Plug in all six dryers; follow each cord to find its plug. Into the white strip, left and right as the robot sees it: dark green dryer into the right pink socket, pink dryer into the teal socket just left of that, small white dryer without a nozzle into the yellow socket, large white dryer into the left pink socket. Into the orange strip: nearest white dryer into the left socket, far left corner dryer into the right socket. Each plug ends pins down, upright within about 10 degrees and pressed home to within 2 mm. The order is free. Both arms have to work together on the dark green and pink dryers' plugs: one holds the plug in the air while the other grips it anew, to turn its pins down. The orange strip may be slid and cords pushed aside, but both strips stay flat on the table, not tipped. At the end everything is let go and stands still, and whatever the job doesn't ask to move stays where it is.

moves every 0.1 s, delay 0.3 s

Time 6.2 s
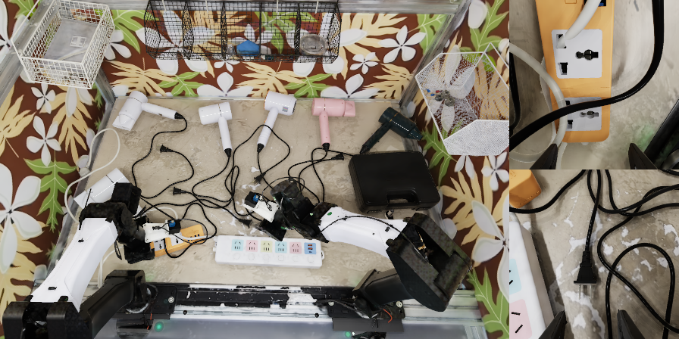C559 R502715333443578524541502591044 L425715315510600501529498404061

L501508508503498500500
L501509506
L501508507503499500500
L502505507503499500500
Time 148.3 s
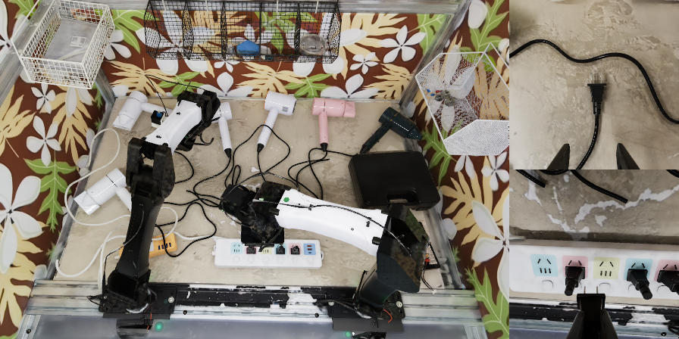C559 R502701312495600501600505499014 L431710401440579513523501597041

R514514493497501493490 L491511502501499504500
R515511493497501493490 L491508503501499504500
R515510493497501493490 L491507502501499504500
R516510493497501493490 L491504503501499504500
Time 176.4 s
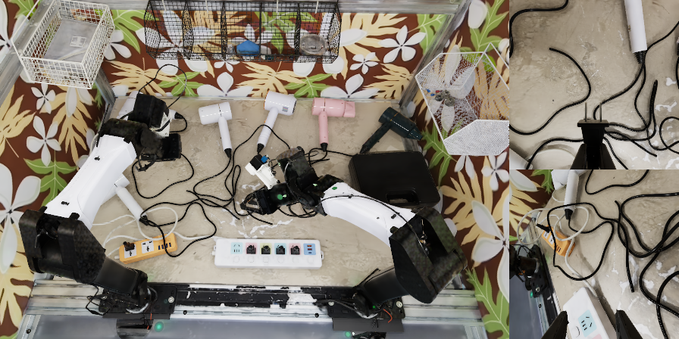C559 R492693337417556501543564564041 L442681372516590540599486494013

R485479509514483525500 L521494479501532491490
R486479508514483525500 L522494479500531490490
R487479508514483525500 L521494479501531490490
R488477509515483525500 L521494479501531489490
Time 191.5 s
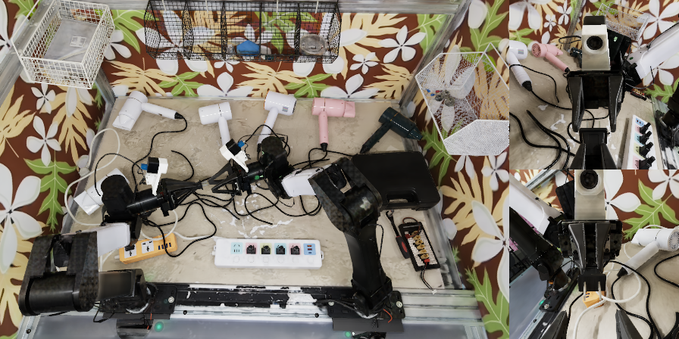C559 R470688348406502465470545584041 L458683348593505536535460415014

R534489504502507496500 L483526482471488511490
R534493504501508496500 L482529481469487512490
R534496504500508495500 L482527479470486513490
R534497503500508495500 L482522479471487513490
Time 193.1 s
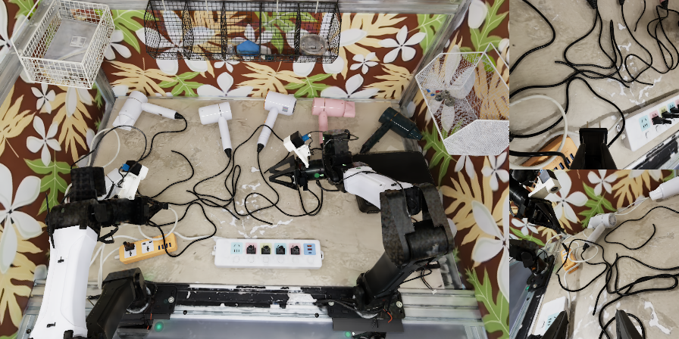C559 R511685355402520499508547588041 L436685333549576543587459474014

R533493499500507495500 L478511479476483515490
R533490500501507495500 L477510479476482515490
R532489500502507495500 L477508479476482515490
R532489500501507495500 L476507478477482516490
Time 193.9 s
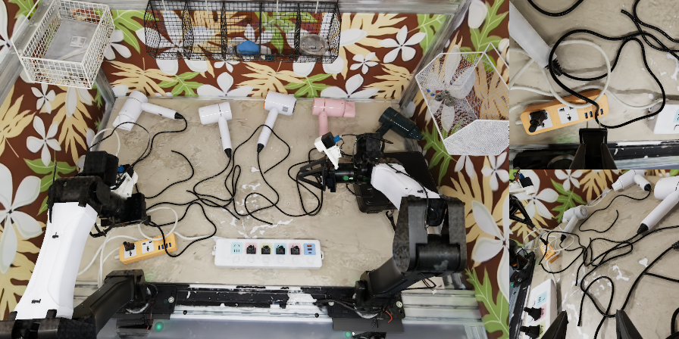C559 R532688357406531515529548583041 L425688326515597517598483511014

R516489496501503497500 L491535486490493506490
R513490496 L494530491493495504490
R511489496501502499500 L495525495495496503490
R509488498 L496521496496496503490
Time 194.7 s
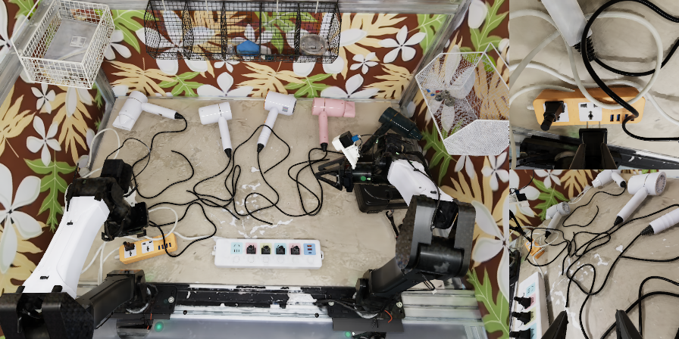C559 R543688358410537524540545580041 L420700322502600503597498525014

R506489498 L498517492495498501490
R505489498501501500500 L497514492495498501490
R504490498 L497511492495498501490
R503491497 L498509492496498501490
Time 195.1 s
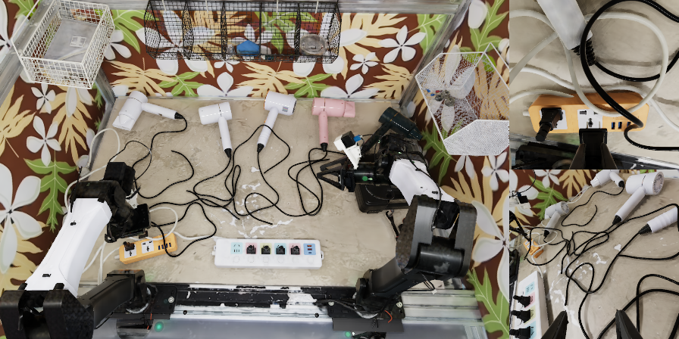C559 R545687358411538524541545580041 L420704322501600503597498525014

R502490497 L498509491495498501490
R502490497 L498509490495498501490
R502490497 L498507491495498501490
R502490498 L498504494497499501490
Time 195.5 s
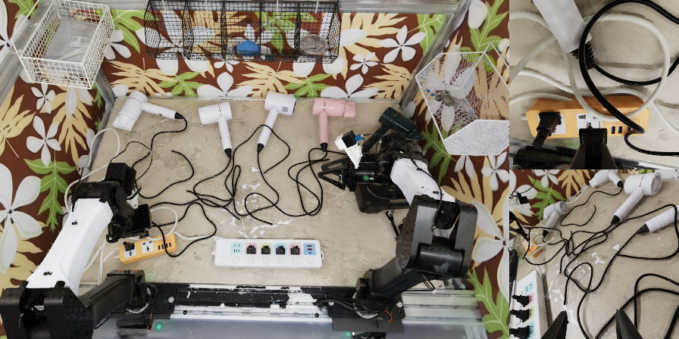C559 R545687359411538525541544580041 L420705322501600503597498525014

R501491498 L499501497
R500494499 L499500498
R499497499
hold
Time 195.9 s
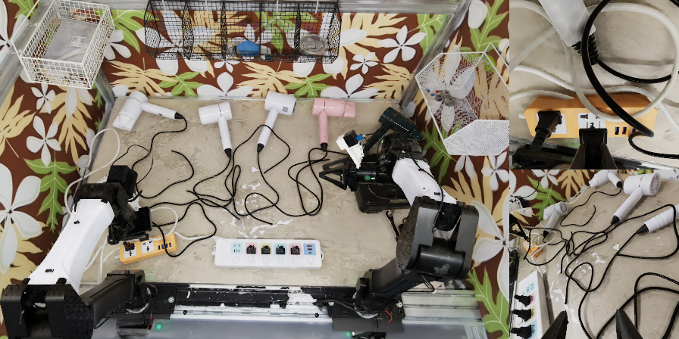C559 R546686358411538525542544579041 L420707321500600501597499525014

hold
hold
hold
L500503498501500501490
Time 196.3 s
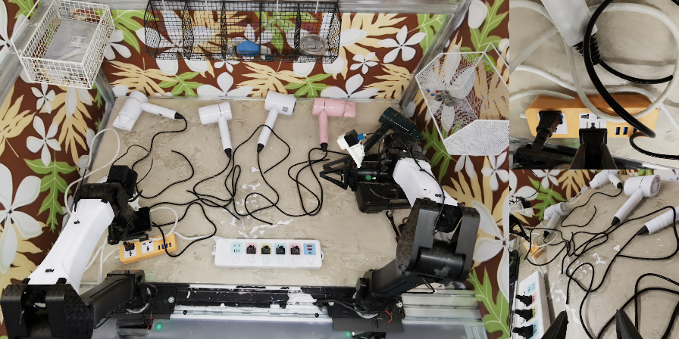C559 R546685358411538525542544579041 L420707321500600500597500526014

L501505497503500501490
L501507497506500502490
L501505501506500501490
L501503505506500501490
L501502507504500501490
L501502507503501500490
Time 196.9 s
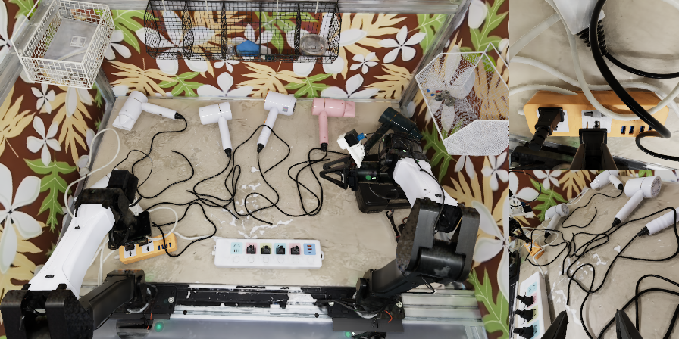C559 R546685358411538525541544579041 L419709318499600500596501527014

L501501507503501500490
L500501506503501500490
L501501505
L501500505
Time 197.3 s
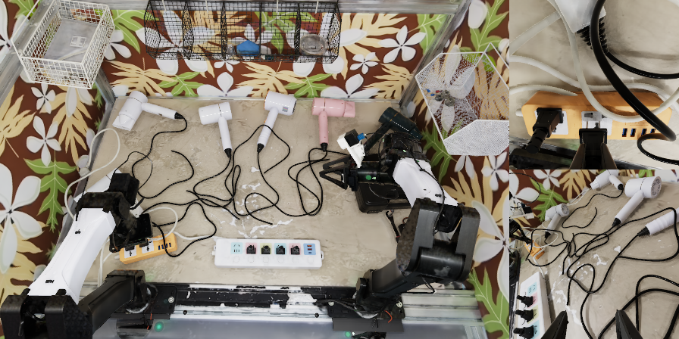C559 R546685358411537525541544580041 L419710318498600502596501527014

L501500505
L500500505
L500500504
L500500503
hold
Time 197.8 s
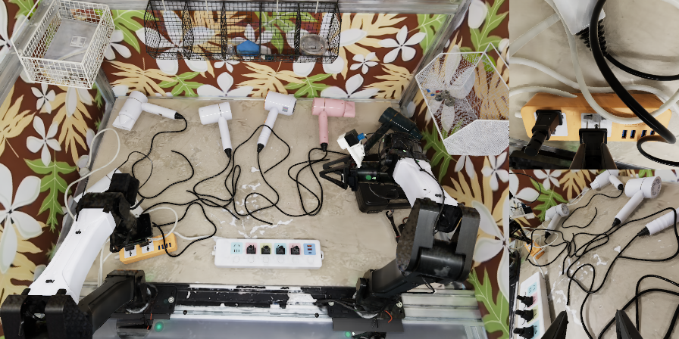C559 R546685358411537525541544580041 L419710318498600502596501527014

hold
hold
hold
hold
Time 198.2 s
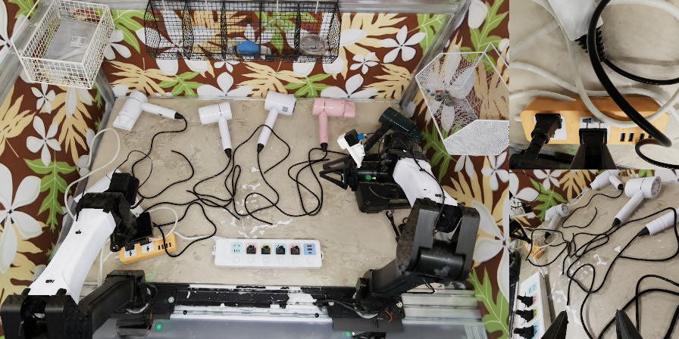C559 R546685358411537525541545579041 L419710319498600504596500527014

L501500500
L502500501501501501490
L502501501
L501501501
L500501501
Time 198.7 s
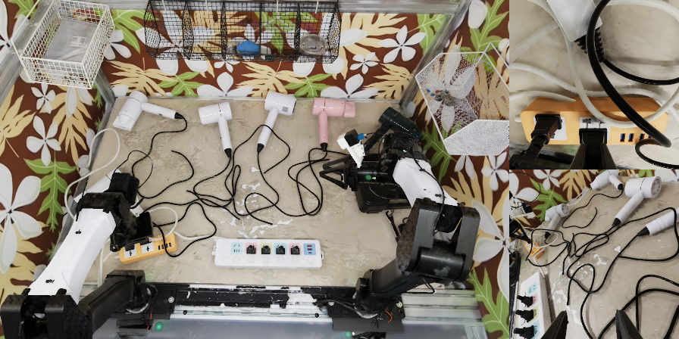C559 R546685358411537525541545579041 L419710319498600504596501526014

L500501501
L500502501
L500502501
hold
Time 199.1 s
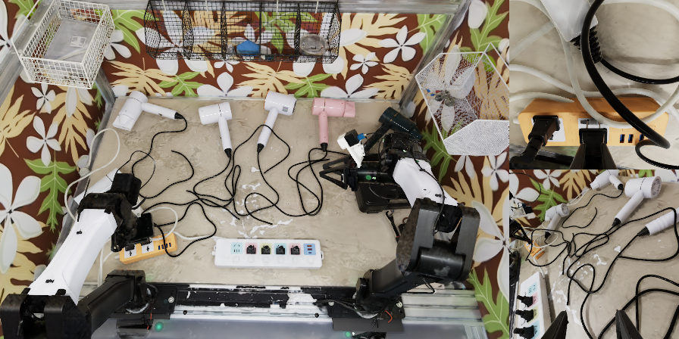C559 R546685358411537525541545579041 L420711319498600504597501525014

hold
hold
hold
hold
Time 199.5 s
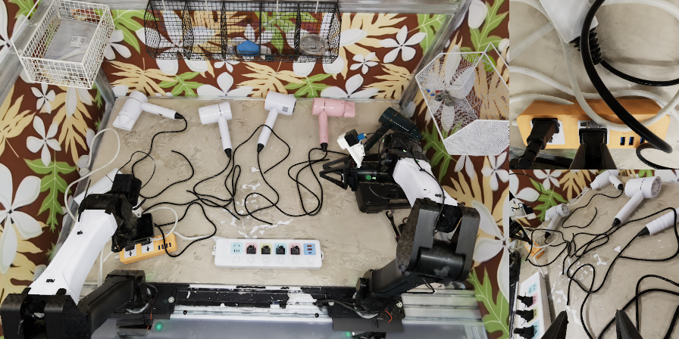C559 R546685358411537525541545579041 L420711319498600505597501525014

hold
L500501500
L500502500
L500505501
L500508501
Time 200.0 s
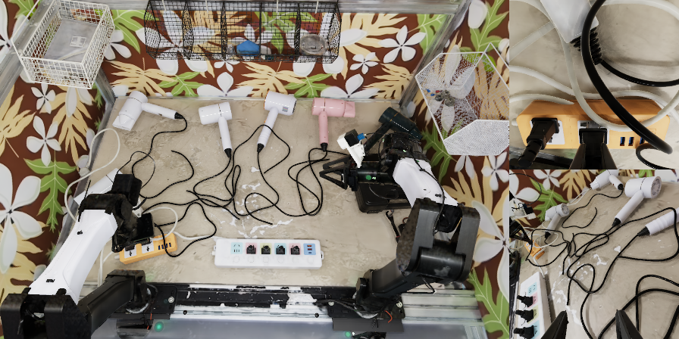C559 R546685358411537525541545579041 L420711319498600505597501525014

L500511500
L500512501
L500510501
L500513501
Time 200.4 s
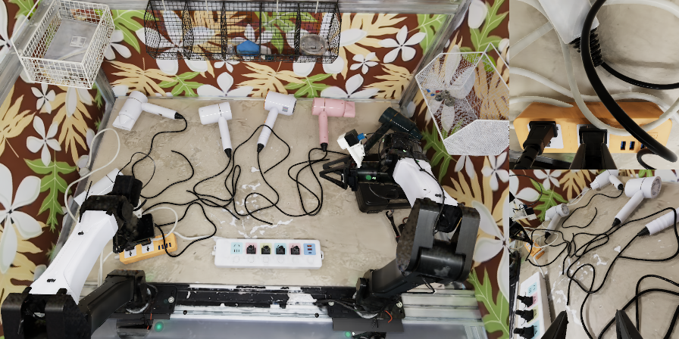C559 R546685358411537525541545579041 L420713319498600505597501526014

L500517501
L500516501
L500514502
L500516501
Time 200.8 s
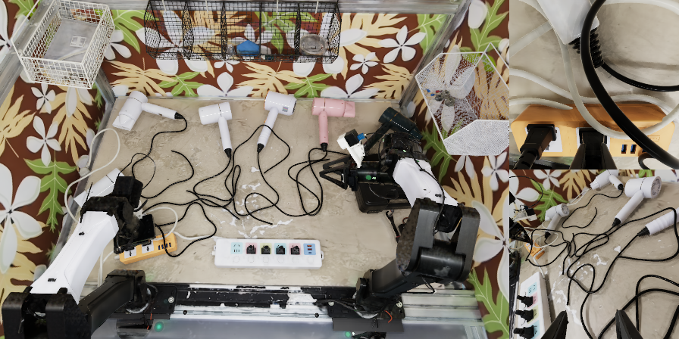C559 R546685358411537525541545579041 L420714319497600506597501526014

L500516501
L500516501
L501512501
L501507501
L501504500
L501500500
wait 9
L500502500498501499528
L500502499498501499528
L501501499498501499522
L501500500
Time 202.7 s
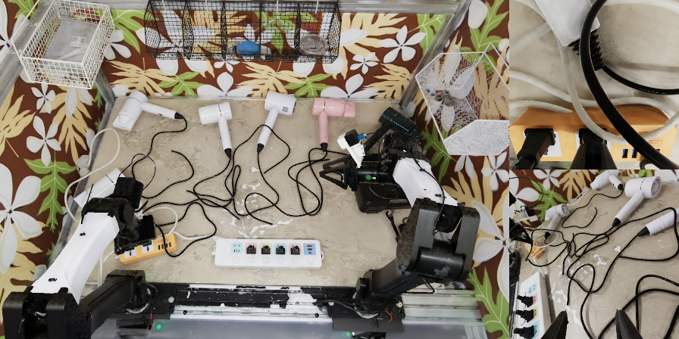C559 R546685358411537525541545579041 L420714320497600506597501526017

hold
hold
L502496501
L501492501
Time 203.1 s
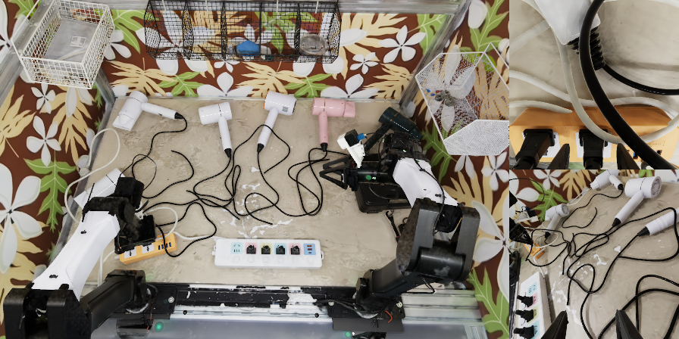C559 R546685358411537525541545579041 L420715319497600505597502525041

L501477501
L501462503
L501448502
L501443497
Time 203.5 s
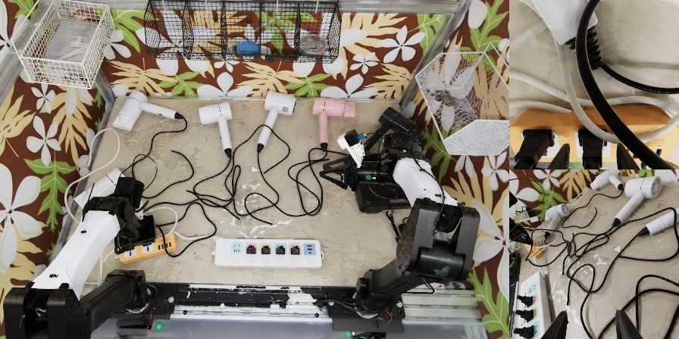C559 R546685358411537525541545579041 L420714319498600504597501524041

L501460491
L501480488496499499500
L500495487495499499500
L500497491497499500500
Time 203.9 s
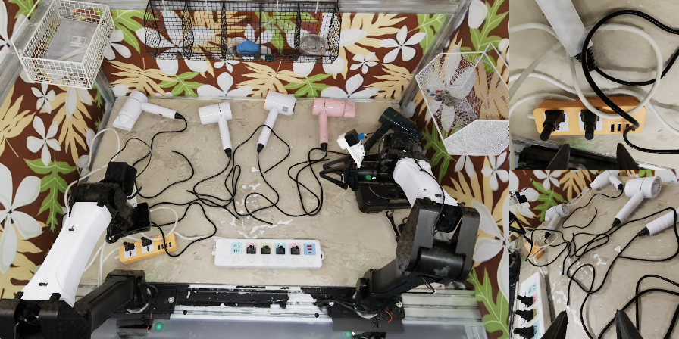C559 R546685358411537525541545579041 L420699323498600509597500524041

L501497495
L501497497
L500497499
L500497500
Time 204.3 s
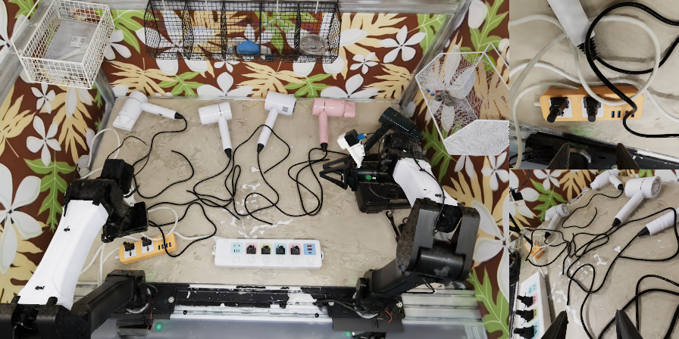C559 R546685358411537525541545579041 L420697321498600505597501524041

L500497501
L500498502
L500499501
hold
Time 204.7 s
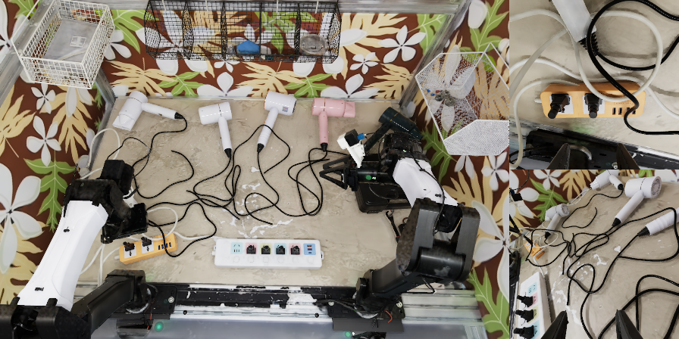C559 R546685358411537525541545579041 L420697320498600504597501525041

hold
hold
hold
hold
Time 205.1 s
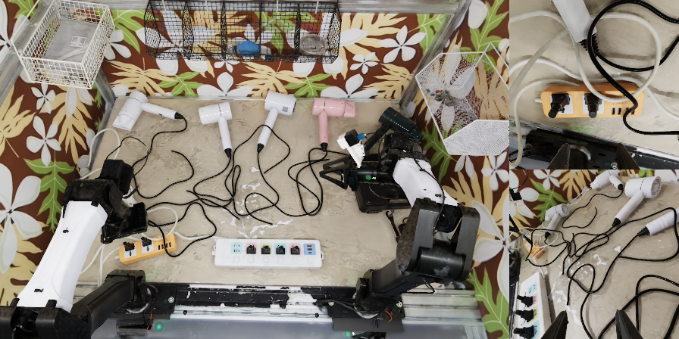C559 R546685358411537525541545579041 L420696320498600505597501526041

hold
hold
hold
hold
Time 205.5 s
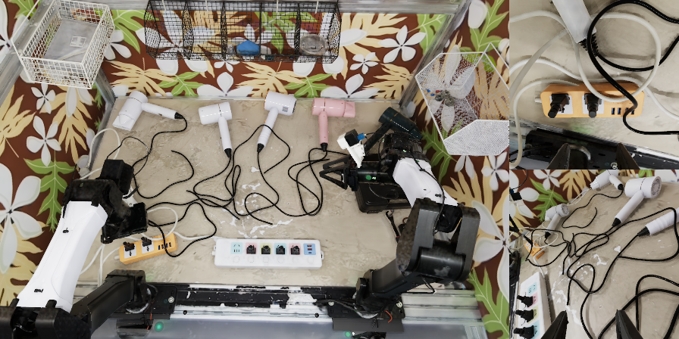C559 R546685358411537525541545579041 L420696320498600505597501526041

hold
hold
hold
hold
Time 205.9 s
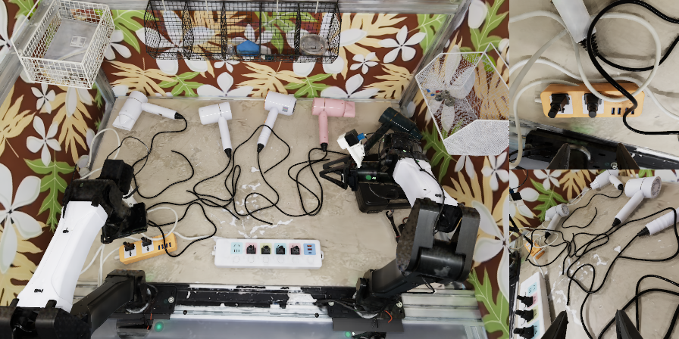C559 R546685358411537525541545579041 L420696320498600505597501526041

done
